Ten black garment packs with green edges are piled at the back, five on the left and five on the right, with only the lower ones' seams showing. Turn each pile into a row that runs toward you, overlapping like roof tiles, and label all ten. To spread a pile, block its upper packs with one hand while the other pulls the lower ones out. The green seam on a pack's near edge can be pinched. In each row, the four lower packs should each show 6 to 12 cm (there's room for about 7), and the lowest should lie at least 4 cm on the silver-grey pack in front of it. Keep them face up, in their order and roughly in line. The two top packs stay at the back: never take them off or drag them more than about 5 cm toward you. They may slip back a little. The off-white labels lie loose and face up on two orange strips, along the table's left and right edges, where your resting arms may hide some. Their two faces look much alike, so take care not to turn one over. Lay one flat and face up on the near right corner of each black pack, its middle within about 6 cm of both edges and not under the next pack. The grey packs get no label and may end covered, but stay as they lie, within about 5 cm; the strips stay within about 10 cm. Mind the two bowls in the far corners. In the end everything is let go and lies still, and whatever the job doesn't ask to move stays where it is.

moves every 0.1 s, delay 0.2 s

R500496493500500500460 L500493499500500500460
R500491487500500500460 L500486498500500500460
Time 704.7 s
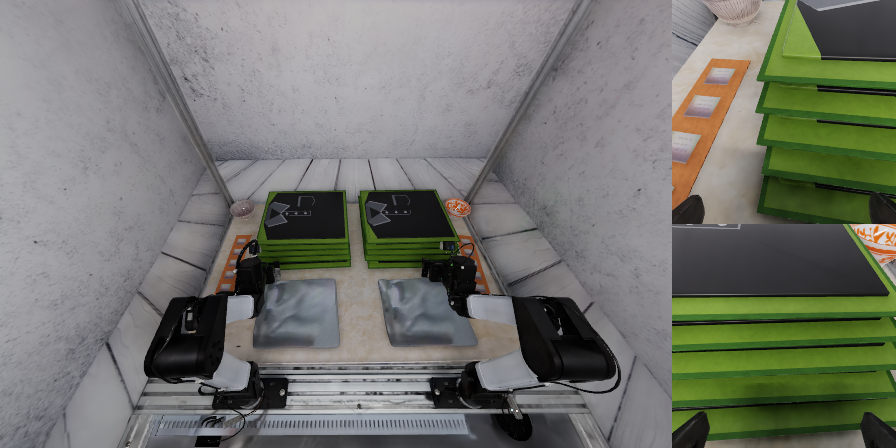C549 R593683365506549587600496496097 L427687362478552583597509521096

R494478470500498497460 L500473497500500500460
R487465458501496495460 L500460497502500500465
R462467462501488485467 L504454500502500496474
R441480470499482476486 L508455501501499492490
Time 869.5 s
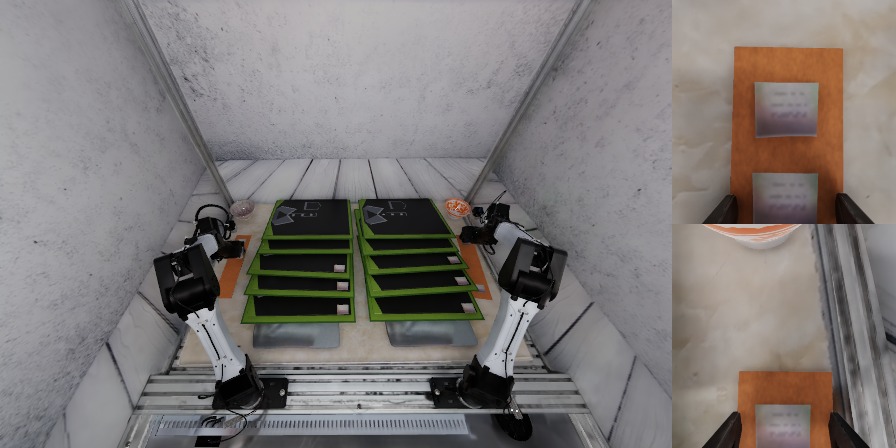C549 R640695399507586551599500488057 L395698383500588547600499503056

R496527483491501503500 L508541477488501495500
R494535477487501504500 L508541477488501495500
R493540473485501505500 L508541477488501495500
R492545470483501505500 L508541477488501495500
R492544470483501505500 L508541477488501495500
R492544470484501505500 L508541477488501495500
R492544470484501505500 L508541477488501495500
R492544470484501505500 L508541477488501495500
R492544470484501505500 L508541477488501495500
R492544470484501505500 L508541477488501495500
R492544470484501505500 L508541477488501495500
R492544470484501505500 L508541477488501495500
R492544470484501505477 L508541477488501495477
R492544470484501505477 L508541477488501495477
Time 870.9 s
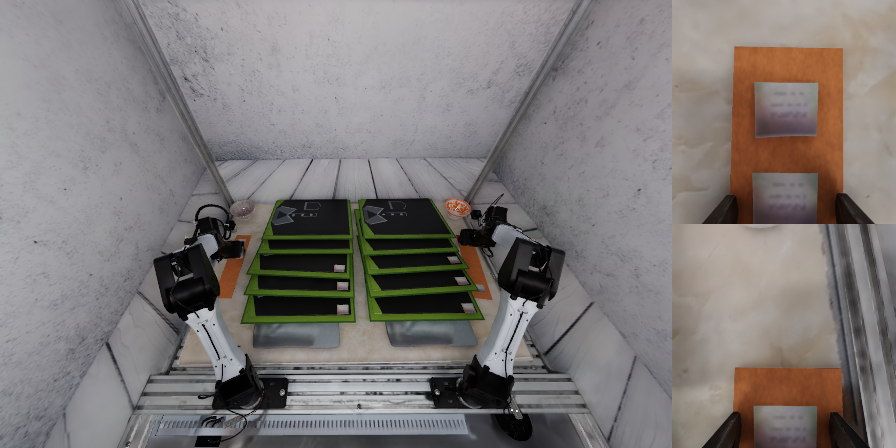C549 R640697399506586550599500488057 L395698383500588547600499503056

R491544470483500505486 L510541477488501494487
R490545469483500505493 L512540478488502494492
R491544469483500505493 L513541478488502494492
R491544470483500505493 L513541478488502494492
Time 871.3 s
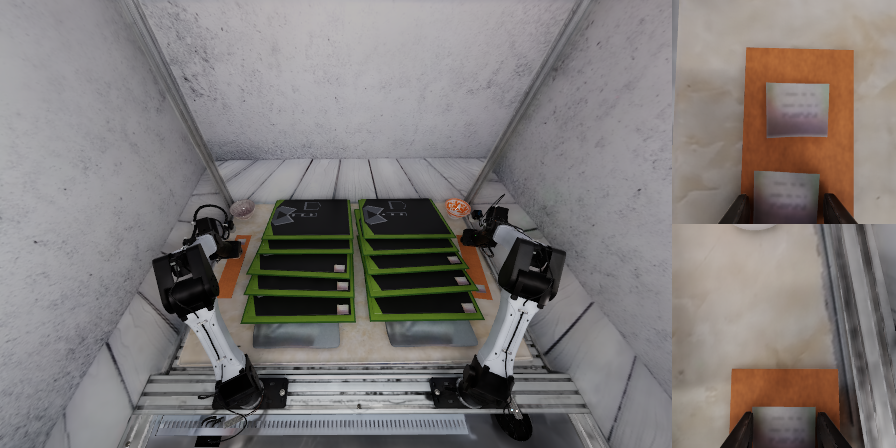C549 R641697399506586551599501487042 L393698383499588548600499504042

R490544470483500504490 L513541478488502494490
R490544471483500504490 L513541477487502494490
R490544470483500504490 L512534481489502495490
R491544470483500504490 L511527485492502496490
R492537475486500504490 L508511493496501498490
R493530479488500503490 L506496500499501499490
R496518487493500502490 L507476499
R497506494497500500490 L508456498
R498493496498500500490 L527437499
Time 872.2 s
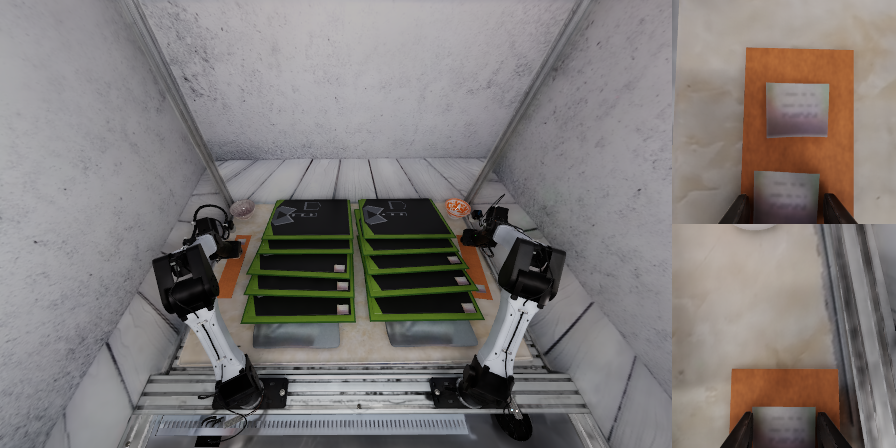C549 R641697399506586551599501487042 L393698382499588547600499504042

R498479498499500500490 L546422501
R498465497 L571432500
R496451496 L585450498
R491441495500499499490 L589474495499499500490
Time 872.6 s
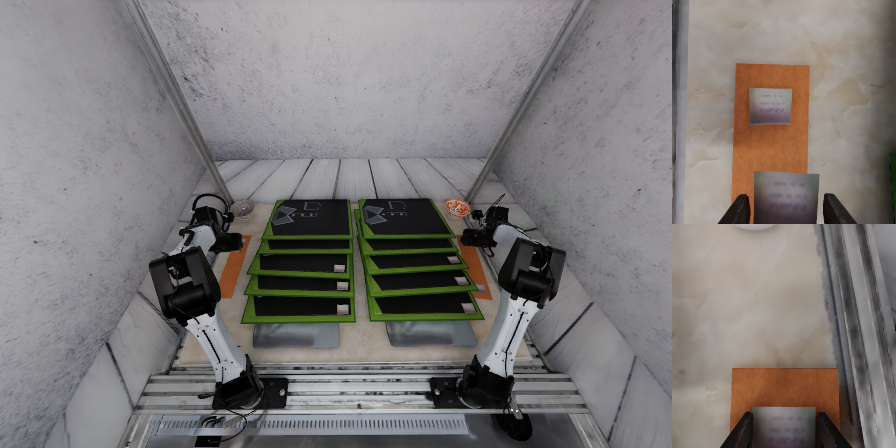C549 R640697398506587549599501487042 L405679383500588547600499502042

R484434492501497499490 L588492491497498500490
R475433487501496498490 L584499490496496500490
R470436484501495498490 L582496492498495501490
R465446481500495498490 L581491494500494501490
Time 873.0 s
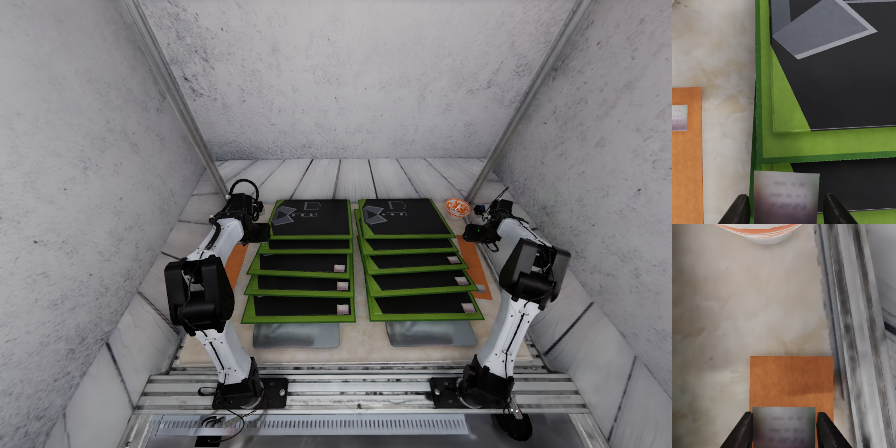C549 R637686397504588548599502488042 L436673382503589545600498496042

R463457476499494498490 L582488495501494501490
R460469471497495498490 L582485498502494501490
R460476470496495498490 L582486502503493501490
R461477471497495498490 L581496501500493501490
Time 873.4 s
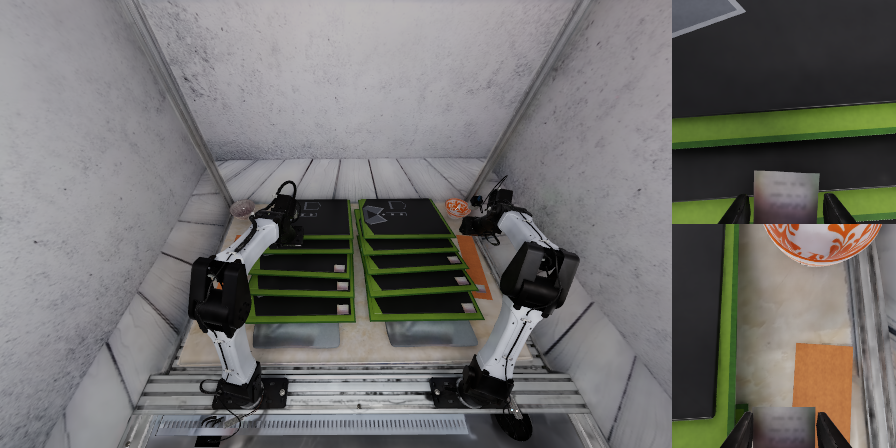C549 R627675394501587549600502494042 L463671379503590543600499495042

R462476472498495498490 L580503498498493502490
R465485474496496497490 L572512498495494502490
R467494478494496497490 L564519499493494503490
R479506486492498497490 L536529501491494503490
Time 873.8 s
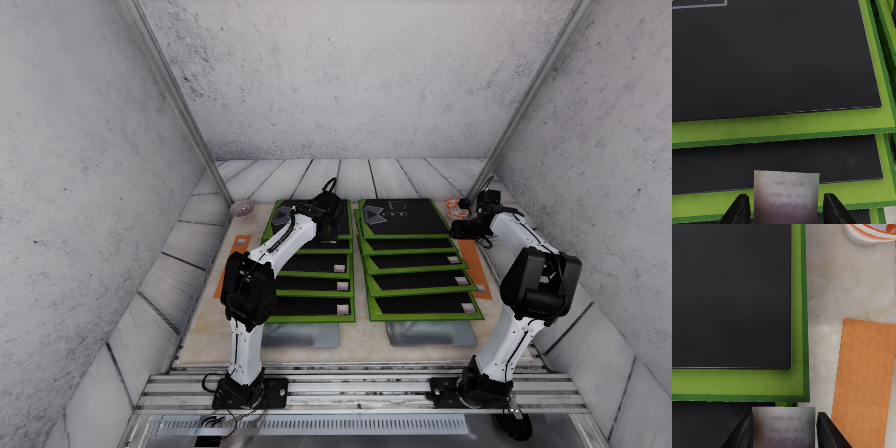C549 R614672387497589545600502502042 L493668379504589545600498495042

R490514490490500497490 L513536501489495504490
R500515494491501497490 L494534499489495504490
R503517497491501497490 L493525502492497503490
R504509497494501497490 L496515502495498501490
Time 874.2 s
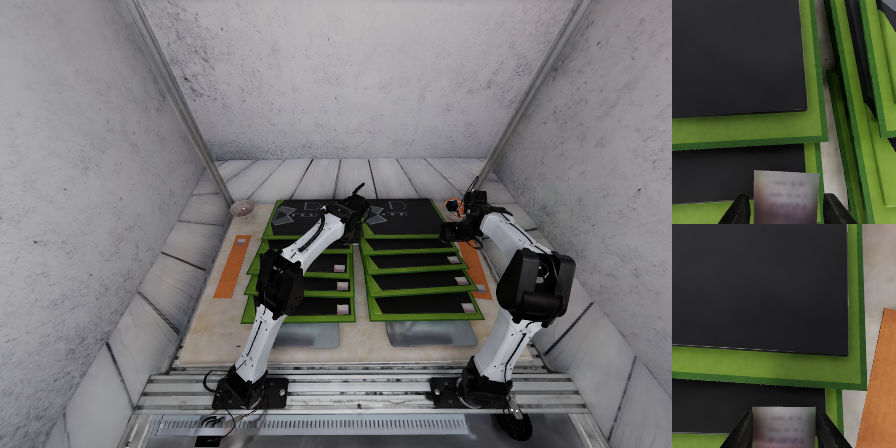C549 R605675384496592540600502506042 L508675379502592539600499498042

R504499497497501497490 L499508501
R503493498499501497490 L500506500
R503492498 L500506501
R503492498 L500506501
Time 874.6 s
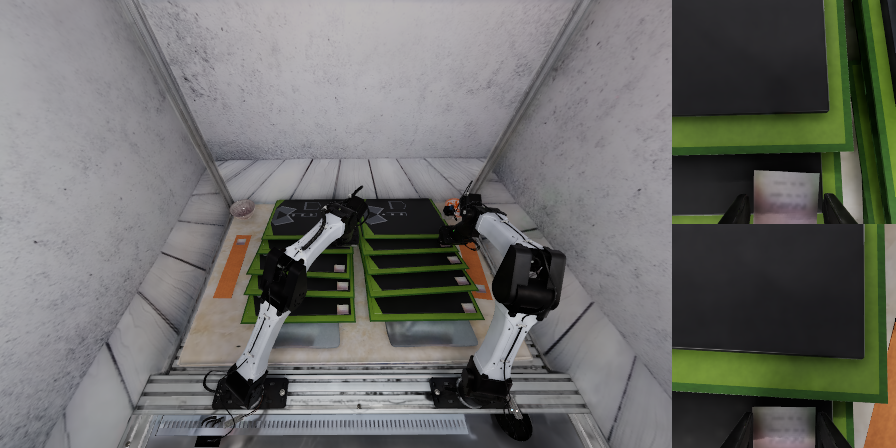C549 R605680384496594534600502505042 L506678379499594534600501500042

R502492498 L500506502
R502493499 L500506502
R501494499 L500505502
R500496499 L500503501
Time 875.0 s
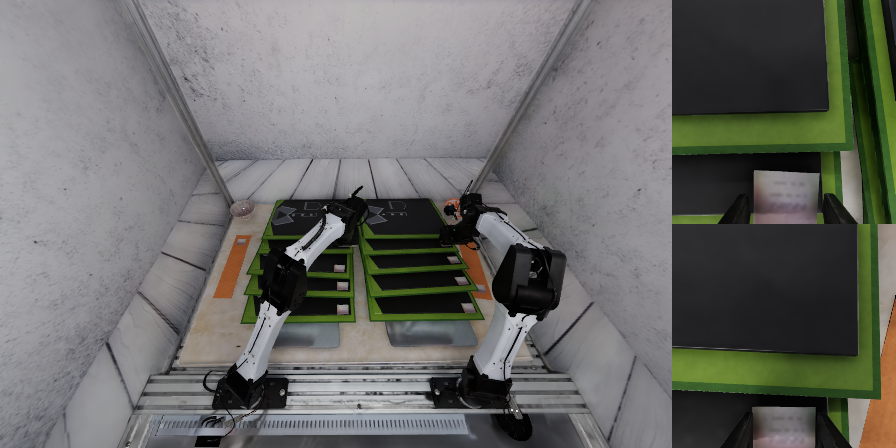C549 R606679384498594533600501504042 L506679379499594534600501500042

R499497499 L500500500
R499497500 L500498500
R499497500 L500498500
R500497501
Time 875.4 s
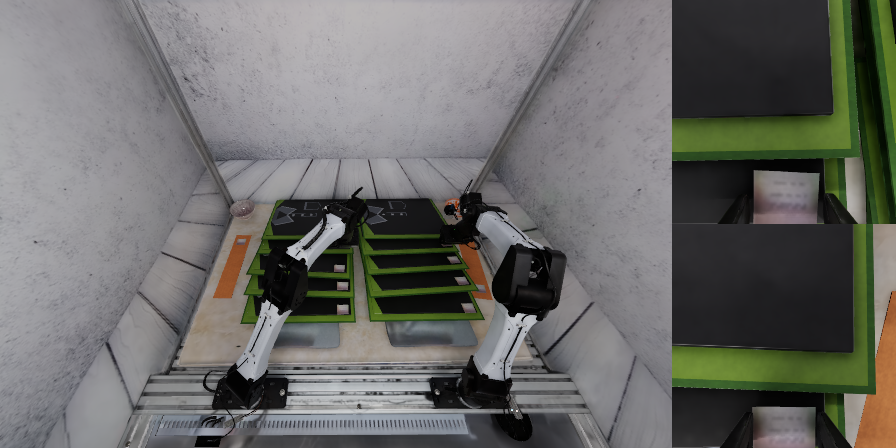C549 R606679384499595533600500504042 L506680380499594533600501500042

R500497501
R500497501
R500497501
R500497501
R500497501
R500497501
R500497501
R500497501
R500497500
R500498500
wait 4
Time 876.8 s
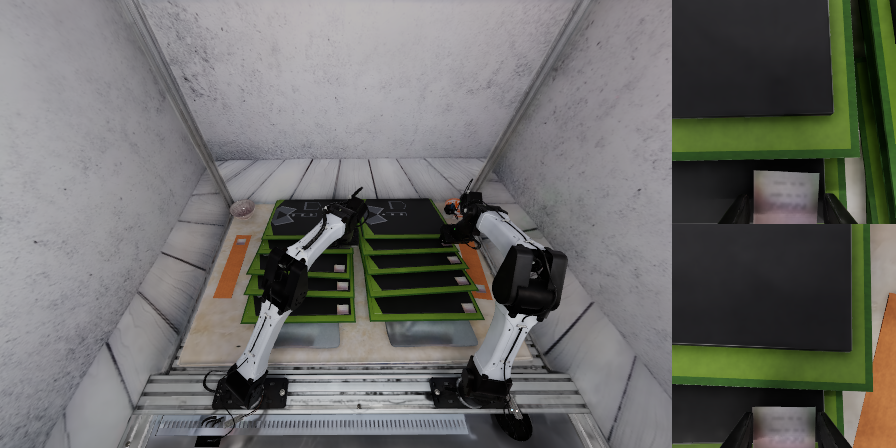C549 R606678384499594533600500504042 L506680380499594533600501500042

hold
R500502500500500500516 L500499500501500500516
R500502500500500500516 L500499500501500500516
R500502500500500500512 L500499500500500500512
hold
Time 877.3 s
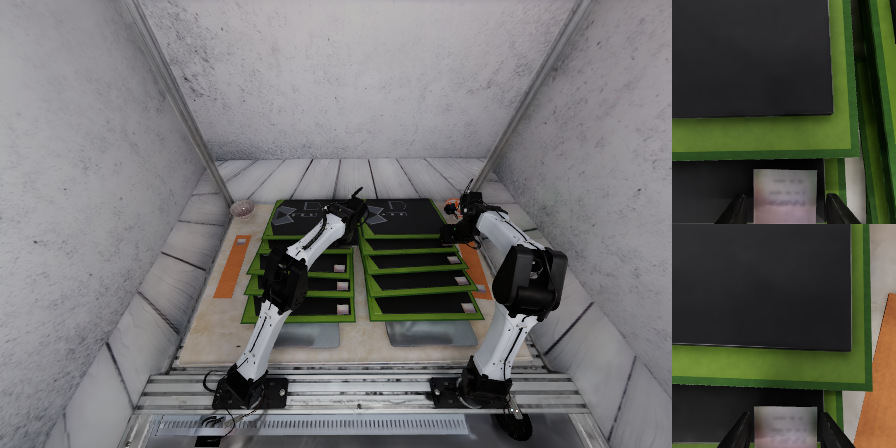C549 R606678384499594534600500504056 L506680380499594533600501500056

R500502499
R500502499
R500498499 L500494500
R500493499 L500490500
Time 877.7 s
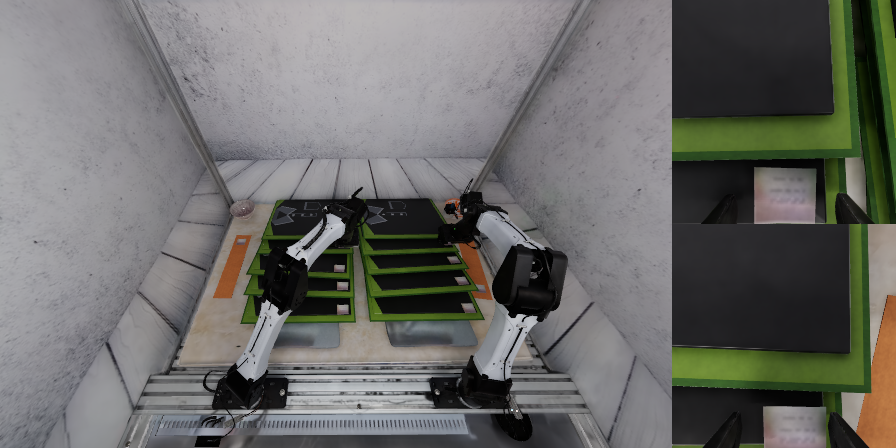C549 R606678384499594534600500504056 L506680380499594533600501500056

R500493499 L500490500
R500493499 L500493500
R500493500 L499498499
R500494500
R500495500
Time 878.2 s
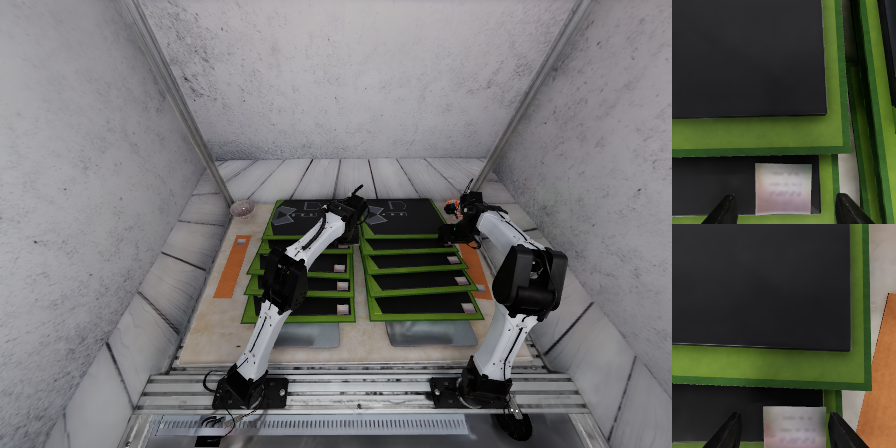C549 R606677384499594533600500504056 L506678380499594534600501500056

R500497499
hold
L500503500
L500504500
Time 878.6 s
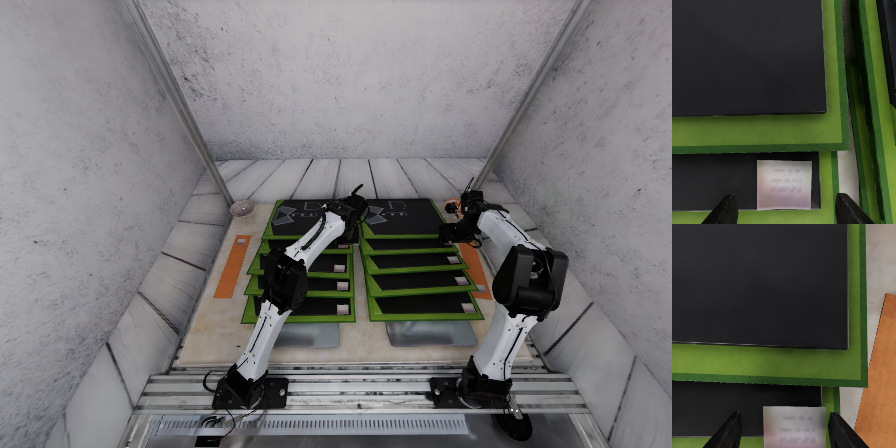C549 R606676383499594533600500504056 L506677380499594534600501500056

L500504500
L500504500
L500504500
L500504500
L500504500
L500504500
L500503500
L500502500
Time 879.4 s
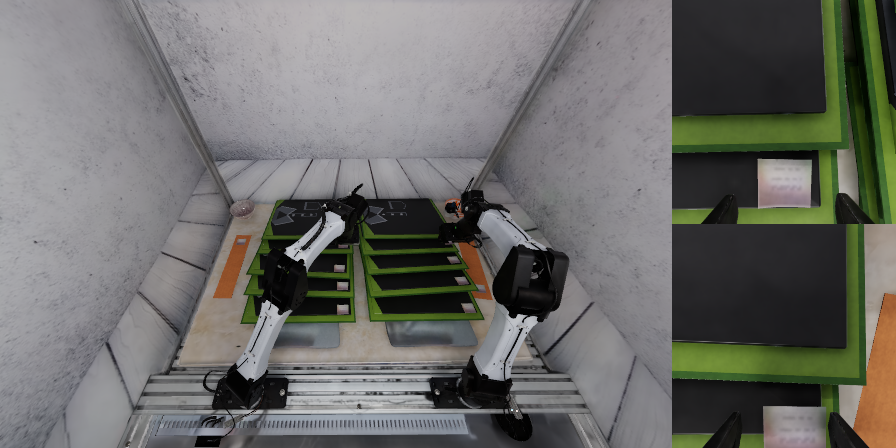C549 R606676383499594533600500504056 L506677380499594533600501500056

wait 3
R500504501
R500507501
R501511501499500500500
R501514501
R500514500
